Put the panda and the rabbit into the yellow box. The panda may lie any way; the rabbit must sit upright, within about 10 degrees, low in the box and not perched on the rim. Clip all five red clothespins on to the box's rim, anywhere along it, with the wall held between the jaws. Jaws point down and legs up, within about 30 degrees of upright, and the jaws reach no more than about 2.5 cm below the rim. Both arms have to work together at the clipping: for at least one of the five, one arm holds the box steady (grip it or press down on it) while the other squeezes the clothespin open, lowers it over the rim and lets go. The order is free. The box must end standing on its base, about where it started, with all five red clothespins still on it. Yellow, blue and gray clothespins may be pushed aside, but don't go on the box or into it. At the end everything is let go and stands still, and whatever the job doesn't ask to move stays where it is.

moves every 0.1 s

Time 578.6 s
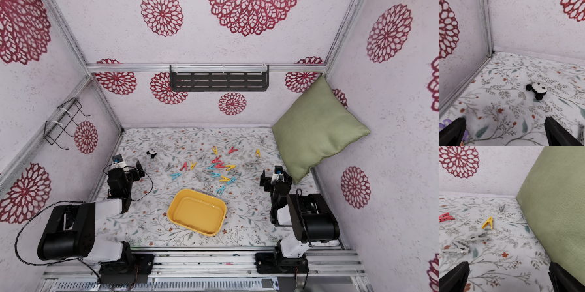C550 R566697376513521597599492489088 L389690382472528592596499529088

L502500508495505501500
L505499515490510502500
L507500524486515503500
L509503527484518504500
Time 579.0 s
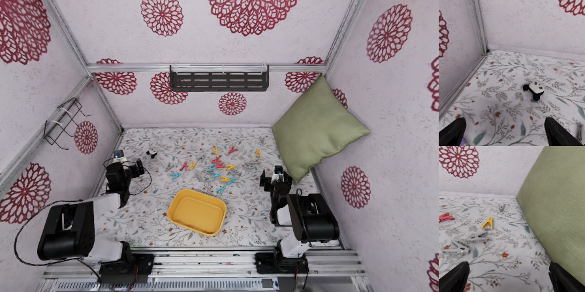C550 R566697376513521597599492489088 L390689386477533592597501524088

L511514525481520504500
L513521522479521504500
L513520520479521504495
L513517520479521504495
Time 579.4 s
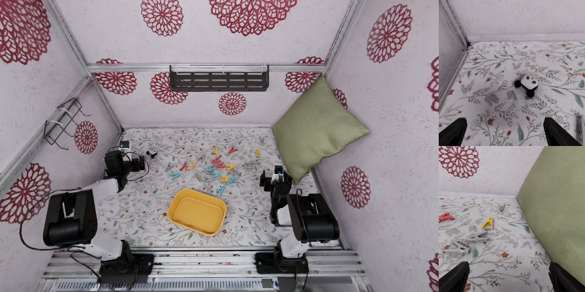C550 R566697376513521597599492489088 L392692396493550586600508504084

L513516520480521504495
L513517519480521504500
L512520517479521503500
L512520516479521503500
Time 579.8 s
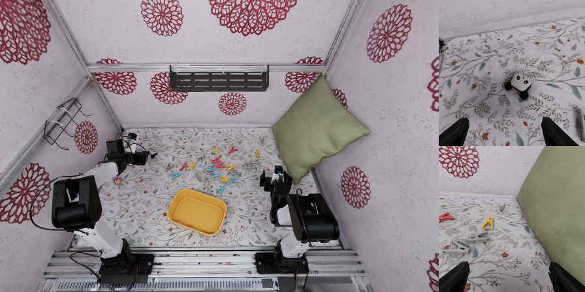C550 R566697376513521597599492489088 L395695406506565576598510483081

L511519516479521503500
L512519514479521503500
L512520512478521503495
L513521511478521502495
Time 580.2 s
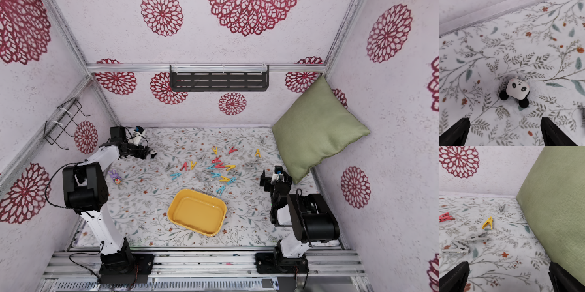C550 R566697376513521597599492489088 L396699415515577562593510465078

L513522508478521502500
L514522504479519501500
L515519498481517501500
L516518494484514500500
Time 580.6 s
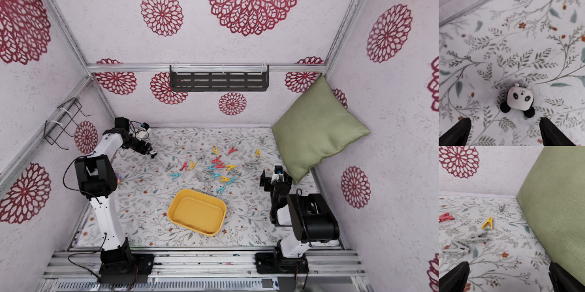C550 R566697376513521597599492489088 L396703422520585548587507451076

L515517492487511499500
L513516492490509498500
L511514495491507498500
L510512497493506498500
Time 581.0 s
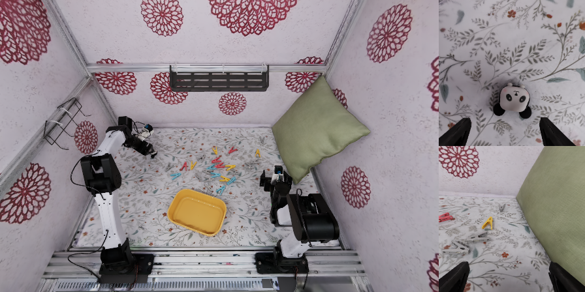C550 R566697376513521597599492489088 L398707421522590539583503445076

L510511500494506498500
L511511499494506498500
L510509498495506498500
L510508496495505498500
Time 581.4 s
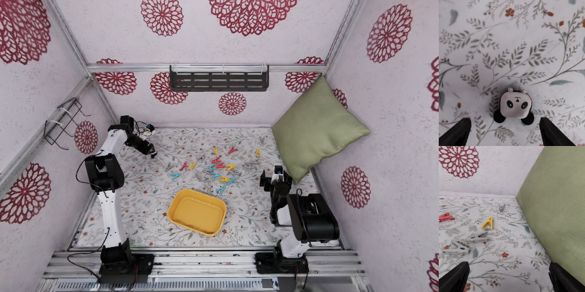C550 R566697376513521597599492489088 L399709423523591535581502442076

L509505494496504498500
L509504496497503498500
L508503496498503498500
L508503497498503498500
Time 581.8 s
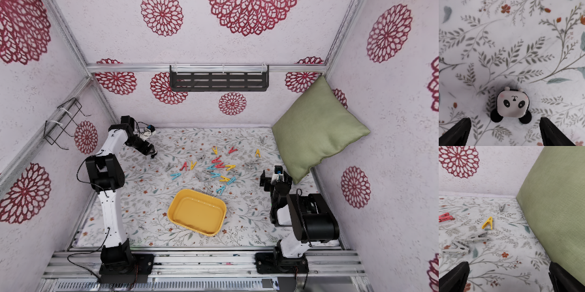C550 R566697376513521597599492489088 L399709422523591533580501441076

L507503498498502498500
L505503499
L502502499
hold
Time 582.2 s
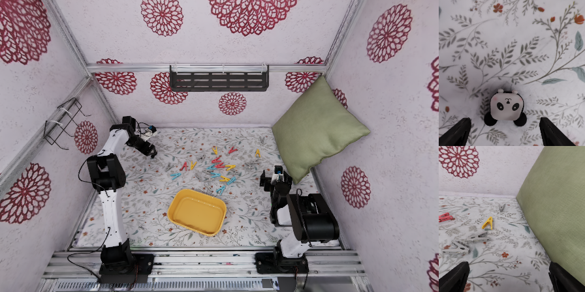C550 R566697376513521597599492489088 L401710422525592531579499439076

hold
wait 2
L501506503501502500500
L502513504501504500500
L503516505500505500500
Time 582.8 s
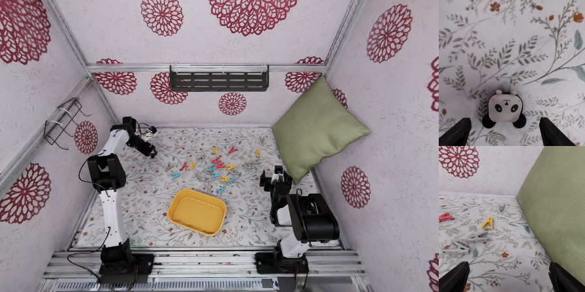C550 R566697376513521597599492489088 L402712422526592530578498438076

L503516506501504500500
L503511506
L504508505
L504508505
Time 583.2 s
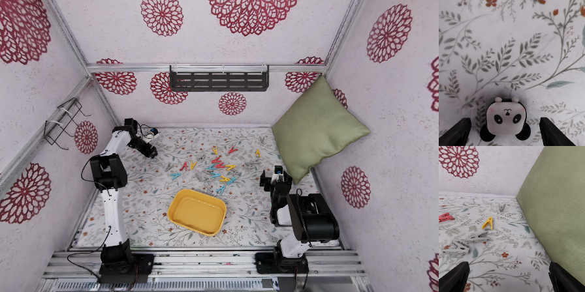C550 R566697376513521597599492489088 L402715423527592530577498436076

L504509503
L504512502
L503515501
L503515501
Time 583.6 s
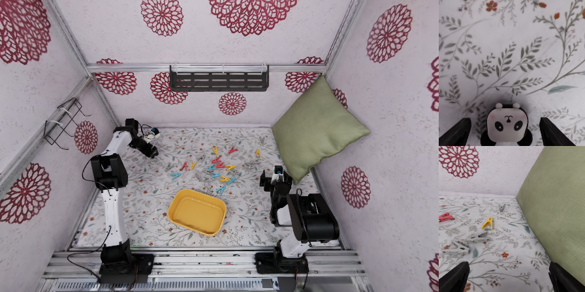C550 R566697376513521597599492489088 L403716424527591531576499436076

L502513500499500500495
L502510499499500500495
L502507499499500500490
L502507499499500500490
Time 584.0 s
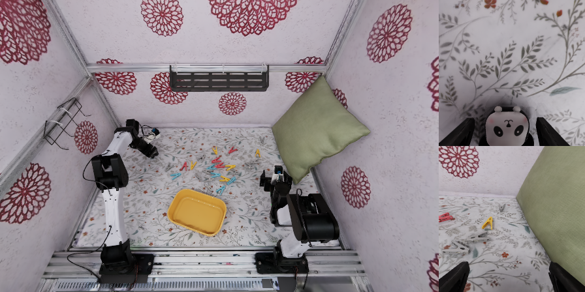C550 R566697376513521597599492489088 L403717424527591531576499435068

L502507499499500500490
L501506499499500500490
L501505499500500500490
L500503499500499500490
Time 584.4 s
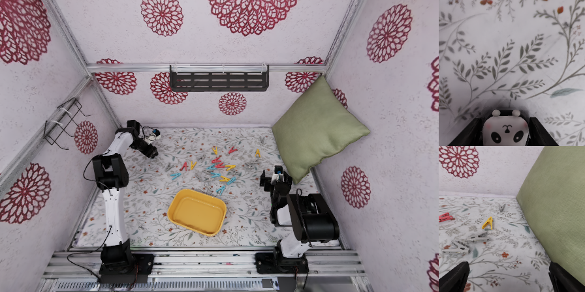C550 R566697376513521597599492489088 L403719424527591530576498435052

L500500500500499500490
L499498500500499501490
L499498500500500501495
L499498500500500501495
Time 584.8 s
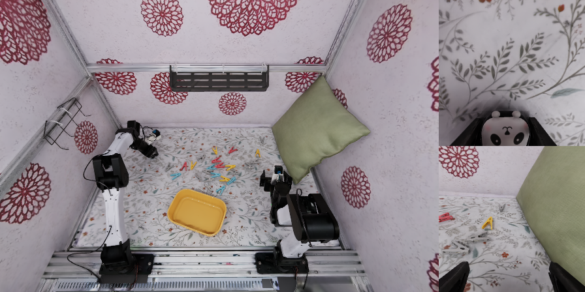C550 R566697376513521597599492489088 L403720424527591530576498435050

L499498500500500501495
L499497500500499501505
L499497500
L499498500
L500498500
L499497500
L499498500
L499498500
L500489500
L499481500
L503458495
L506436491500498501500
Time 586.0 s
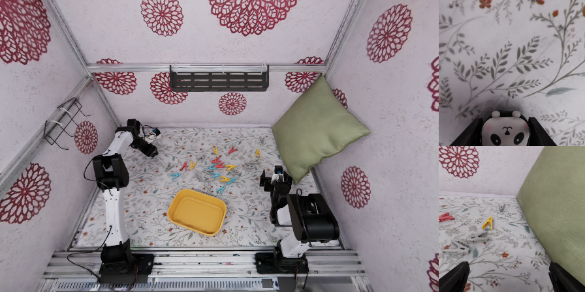C550 R566697376513521597599492489088 L404716424527592529576498435048

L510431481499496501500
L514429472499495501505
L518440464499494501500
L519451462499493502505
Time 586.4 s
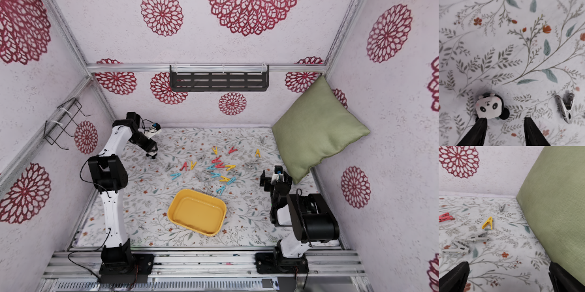C550 R566697376513521597599492489088 L409702418526593528578497437041

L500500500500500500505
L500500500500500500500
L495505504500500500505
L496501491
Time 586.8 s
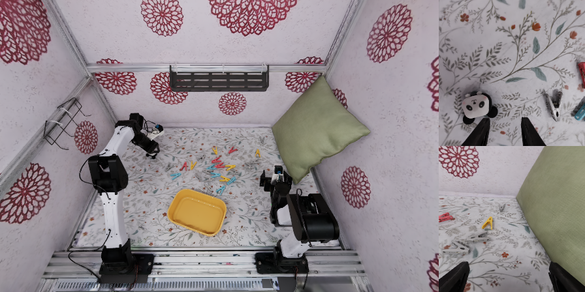C550 R566697376513521597599492489088 L413703414526594525578495438034

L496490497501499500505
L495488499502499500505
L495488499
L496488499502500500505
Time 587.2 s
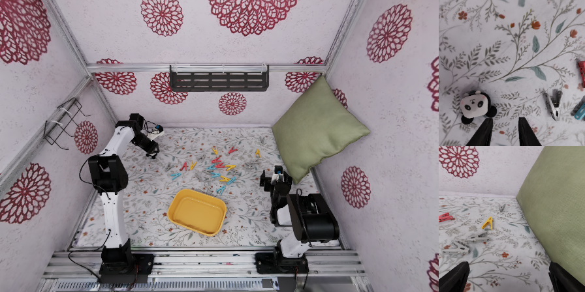C550 R566697376513521597599492489088 L413703414526594524578495438027

L496488499
L497489499502500500505
L498491499502500500505
L500494499
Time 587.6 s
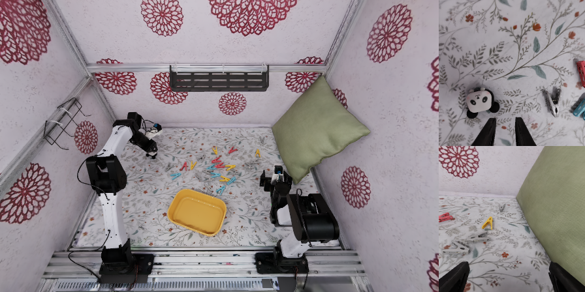C550 R566697376513521597599492489088 L412700414525593526579496438021

L501499499500500500505
L501503500
L501504500499500500505
L501504500499501500505
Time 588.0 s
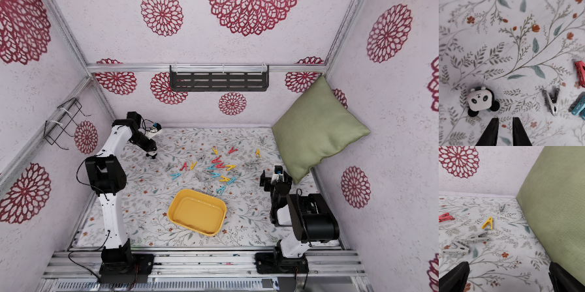C550 R566697376513521597599492489088 L412699414525593527579496438014

L501504500
L501504500499500500505
L501504501
L501504501499500500505
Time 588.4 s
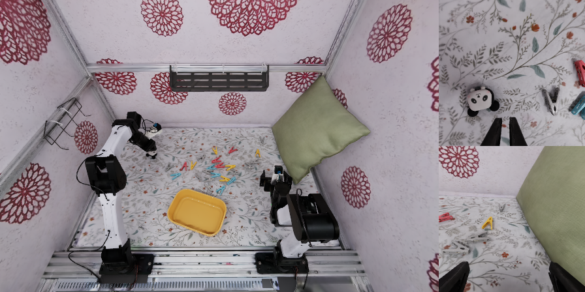C550 R566697376513521597599492489088 L412699414525593526578496438008

L500504501499500500505
L500503501
L500503502500500500505
L500504502
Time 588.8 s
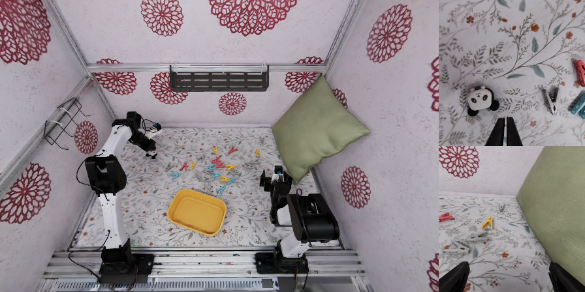C550 R566697376513521597599492489088 L412699414525593526578496438002

L500504501500500500505
L500504501500500500505
L500504501
L500503501
L500503501
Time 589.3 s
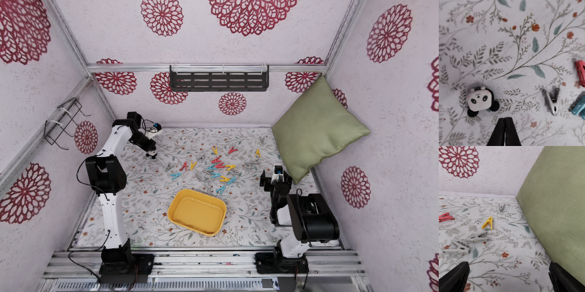C550 R566697376513521597599492489088 L412699414525593526578496438000

L500502501
hold
L500502499
hold
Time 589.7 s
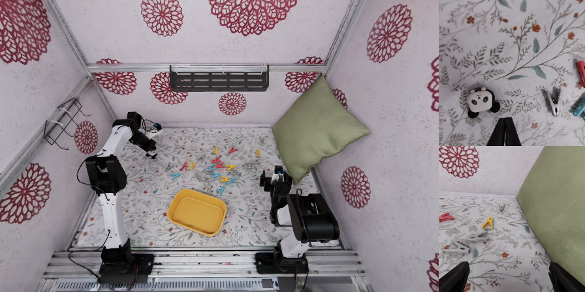C550 R566697376513521597599492489088 L412699414525593527578497438000

hold
hold
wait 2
L492503503499495501540
L484506507499490502540
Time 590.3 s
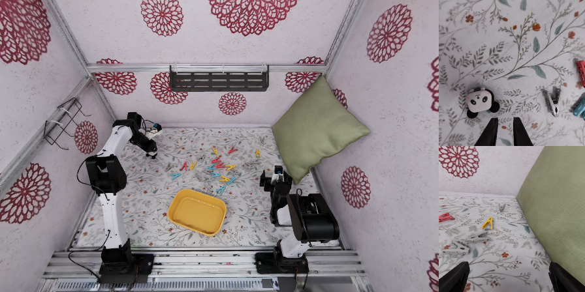C550 R566697376513521597599492489088 L411700414525593526579496439028

L479510510499487503540
L476510512500486503533
L477506513501486503524
L483499511502490503509
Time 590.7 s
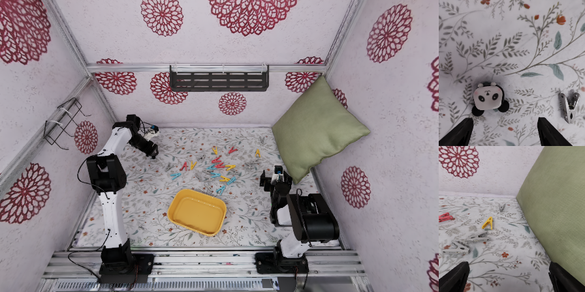C550 R566697376513521597599492489088 L406705415520595526585496448072

L487498511503491503500
L489498510503493502500
L489499510503493502500
L488502508502493502500
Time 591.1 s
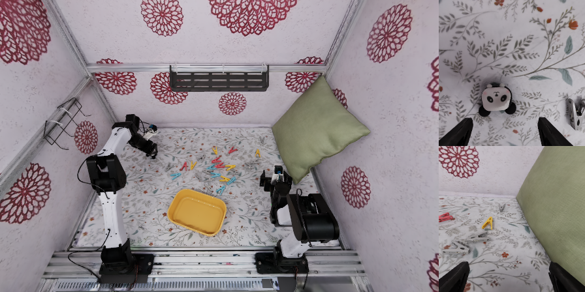C550 R566697376513521597599492489088 L404706417518594528588498452072

L487504508501493502500
L487505507500493502500
L489503506500494502500
L492499506501495502500
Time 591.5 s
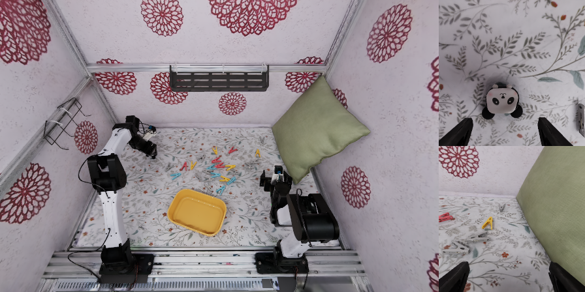C550 R566697376513521597599492489088 L402709418516595527590498456072

L494494506502496502500
L495492506503497502500
L495492506503498502500
L495492505503498501500
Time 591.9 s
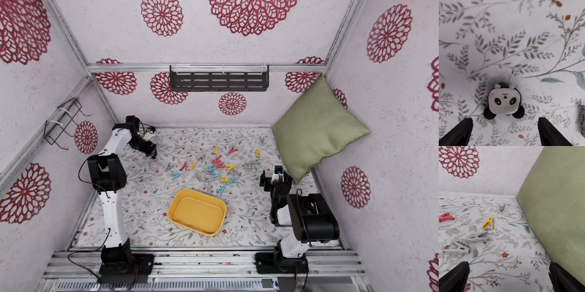C550 R566697376513521597599492489088 L401709418515595528591498457072

L496492505503498501500
L497493504
L497494502
L498495501
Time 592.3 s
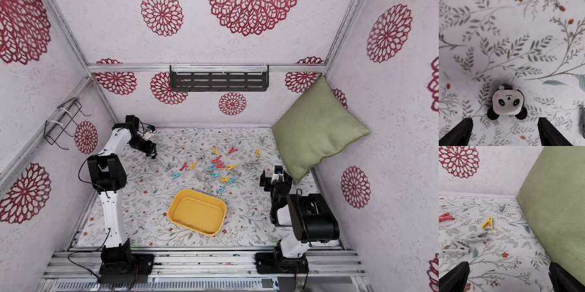C550 R566697376513521597599492489088 L401708419514595529591500459072

L499495501
L500495500
L501495500
L501496500
L501496500
L501496500
L501496500
L501496500
L501496500
L501496500
L501496500
L500497500
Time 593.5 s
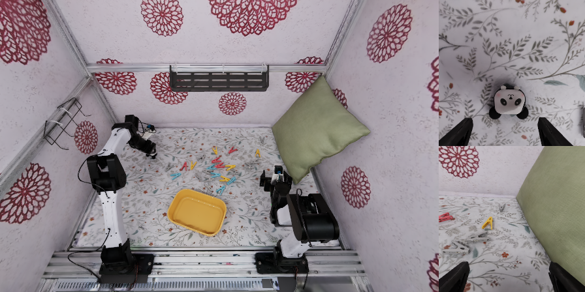C550 R566697376513521597599492489088 L400708419513595530591500459072

L500498499
hold
hold
L501502499
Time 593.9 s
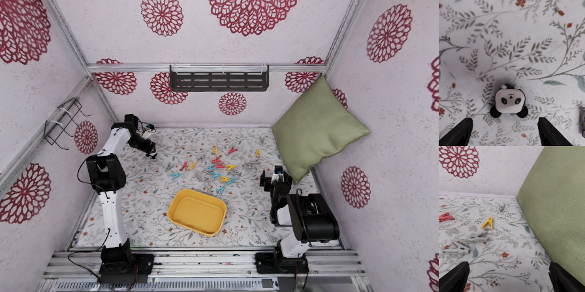C550 R566697376513521597599492489088 L400707419513594531591500459072

L501503499
L500503499
L501508500
L503513500498500500500
L505517501
L505521501497499500500
L505526502497499500500
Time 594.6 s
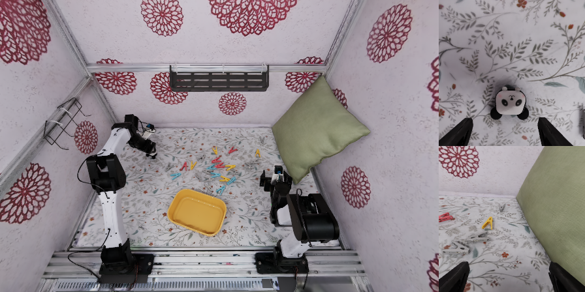C550 R566697376513521597599492489088 L400707420513594531591501460072

L505531502496499500500
L505530501496500500500
L504533501495500500500
L504536500495500500500
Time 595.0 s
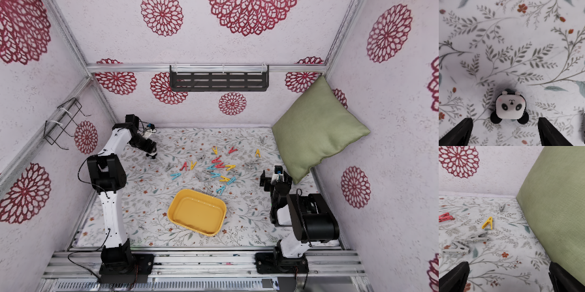C550 R566697376513521597599492489088 L401707421513593533592501460072

L504539500494500500500
L505540500494500500500
L504537499494500500500
L504536499495500500500
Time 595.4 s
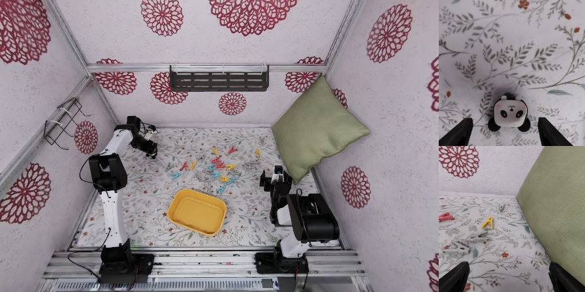C550 R566697376513521597599492489088 L401711422513594533592501460072

L504536499495500500500
L504535498495500500500
L504533498495501500495
L504532497494501500495
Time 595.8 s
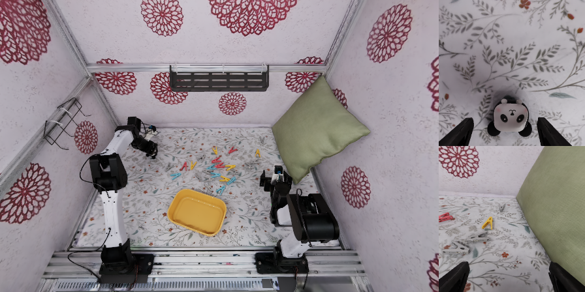C550 R566697376513521597599492489088 L401712422513593533592501461069

L504531497494501500490
L504530497494501500490
L504529497494501500490
L503523498495500500490
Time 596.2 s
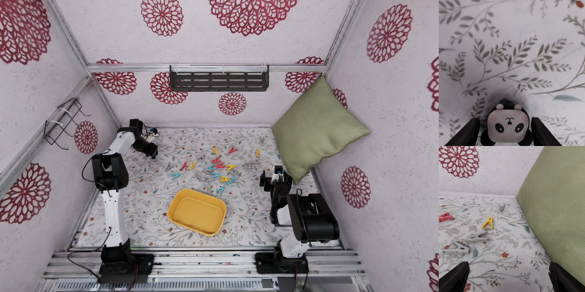C550 R566697376513521597599492489088 L402718421513595529592499460055

L502512499498500500490
L500500501500500500490
L500500499500500500490
L500500499500500500495
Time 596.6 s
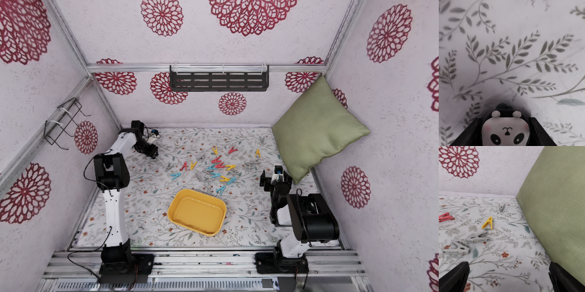C550 R566697376513521597599492489088 L402720422513595528592499460050

L500500499500500500495
L500500499500500500495
L500500499500500500505
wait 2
L500491499
L500483499
L504461495
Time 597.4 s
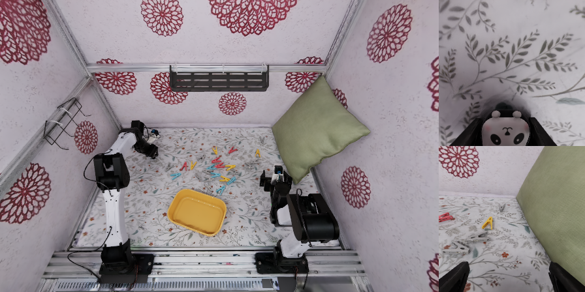C550 R566697376513521597599492489088 L402719421513595528592499460050

L507440490500499500500
L513432483500498500500
L517430474
L521439467500497501500
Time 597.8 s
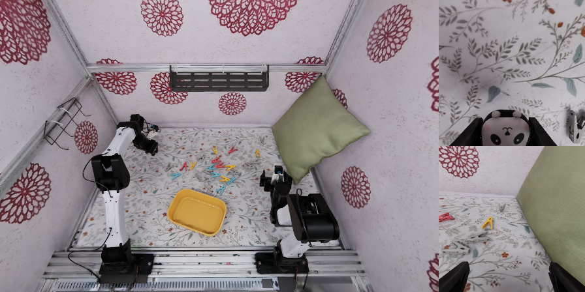C550 R566697376513521597599492489088 L407706417513596526592498461050

L522451463500496501500
L522467461499496501500
L521477463499495501500
L520479467501495501500
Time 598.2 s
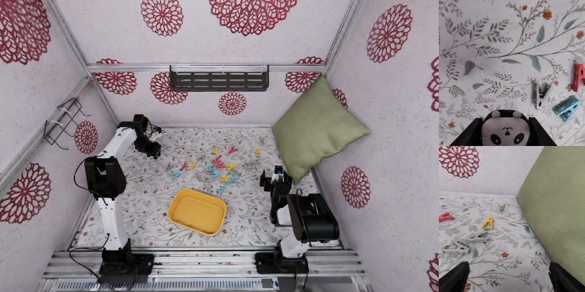C550 R566697376513521597599492489088 L415699404512597521593497462050

L520477471503495501500
L520476472505495501500
L521476473505494500500
L521479472505494500500
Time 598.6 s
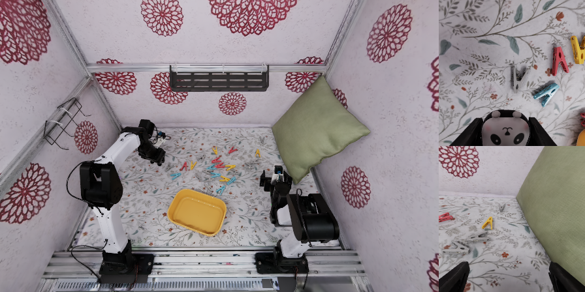C550 R566697376513521597599492489088 L422697394510597520593498464050

L521481472504494500500
L521484471504494500500
L521485471504494501500
L521485470504494501500
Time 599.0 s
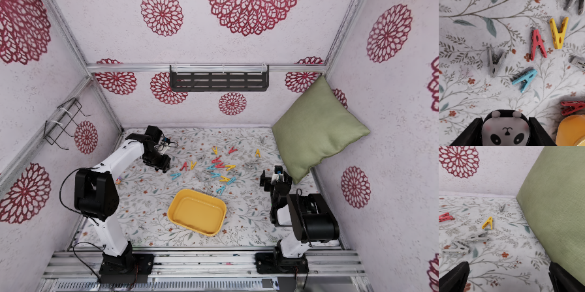C550 R566697376513521597599492489088 L431696381509598519594498467050

L521486471503494500500
L520487470503493500500
L520489470503493500500
L520491469503493500500
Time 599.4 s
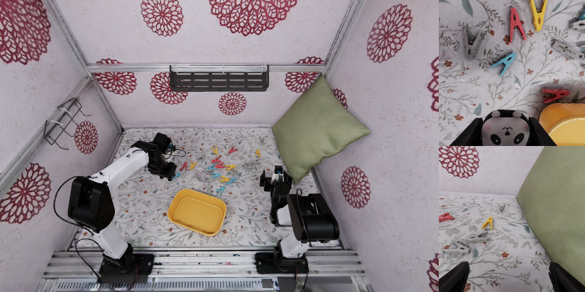C550 R566697376513521597599492489088 L438695371508598519595499470050

L520491469503493500500
L520492470503493500500
L519492470502492500500
L519494470502492500500
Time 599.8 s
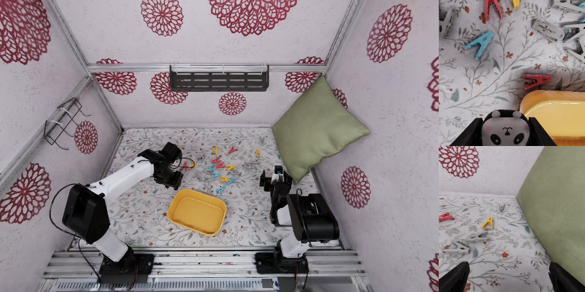C550 R566697376513521597599492489088 L448696358506598518596499472050

L519495469502492500500
L518496468502492500500
L518497469502492500500
L518498470502492500500
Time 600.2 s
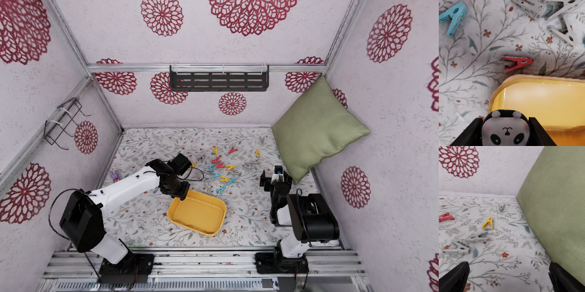C550 R566697376513521597599492489088 L456698347505598517597500475050

L518500470502492500500
L516505472502492500500
L515509475502492500500
L507518487502492500500
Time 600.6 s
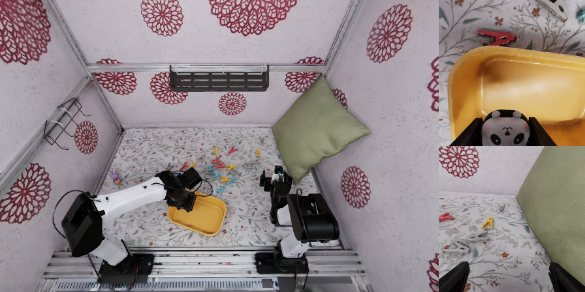C550 R566697376513521597599492489088 L462702336503599515597501478050

L502523497503493499500
L498519504503495499500
L499518507504496500500
L501517508504497500500
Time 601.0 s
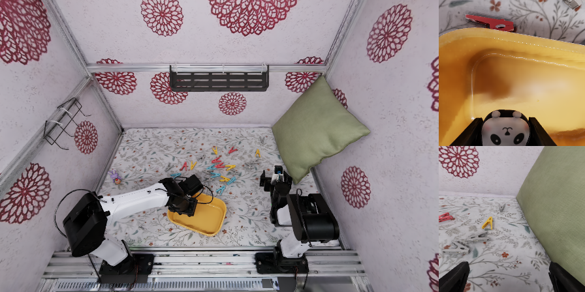C550 R566697376513521597599492489088 L463709334503599516598500481050

L500518507503498500500
L498516506
L498510506
L499508506
